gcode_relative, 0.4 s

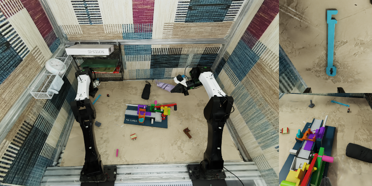R 431 -153 212, -5 89 -46, 100 7 2, 0. L 496 430 103, 9 19 -98, -41 -89 -21, 30. Camera -109 69 863, 63 0 -78, -2 -100 -1

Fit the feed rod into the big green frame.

T1 G91 G1 X0.0 Y0.0 Z0.0 A-0.2 B-0.3 C0.0 S0.0
T2 G91 G1 X-1.1 Y-0.2 Z-8.9 A-0.3 B1.0 C-0.1 S30.5
